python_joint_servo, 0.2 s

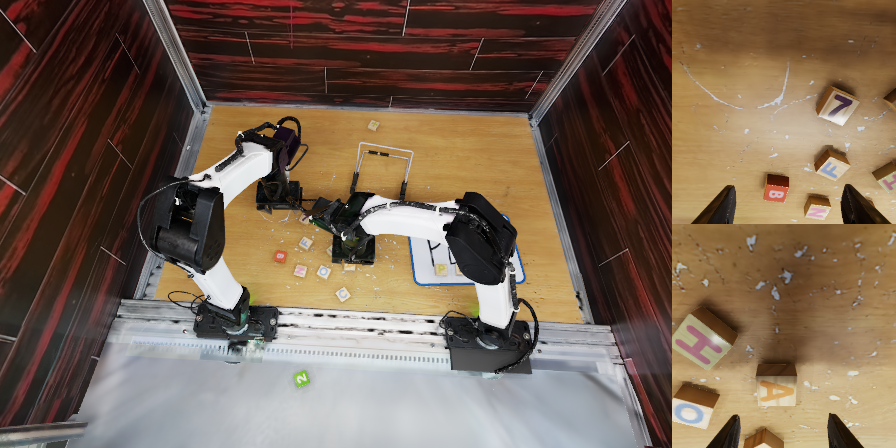R joints 63 115 83 -58 -1 64, 161 26 48, -3 -1 -100, 0 -100 1, 55. L joints -18 94 68 -62 1 -21, 276 215 98, 1 -1 -100, 5 -100 1, 62. Camera -173 49 889, 46 3 -89, 5 -100 0
right.servo_j([1.099, 2.016, 1.450, -1.009, -0.009, 1.116])
right.gripper.move(0.055)
left.servo_j([-0.322, 1.647, 1.180, -1.079, 0.013, -0.360])
left.gripper.move(0.062)

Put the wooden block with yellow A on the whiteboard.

right.servo_j([1.110, 2.026, 1.462, -0.990, 0.012, 1.137])
right.gripper.move(0.056)
left.gripper.move(0.063)
